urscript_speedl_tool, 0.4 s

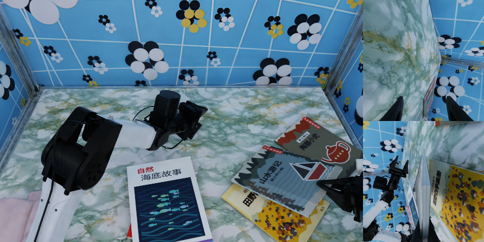R 345 597 347, -66 43 62, 35 90 -25, 4. L 65 649 624, 67 41 61, 29 -91 29, 58. Camera 716, 0 73 68, 100 0 0

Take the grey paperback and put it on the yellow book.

speedl(in_tool([-0.052, 0.047, -0.036, 0.17, 0.03, 0.02]), a=5) # right
rq_move(255) # right
speedl(in_tool([0.000, -0.001, 0.001, 0.00, 0.00, 0.00]), a=5) # left
rq_move(92) # left
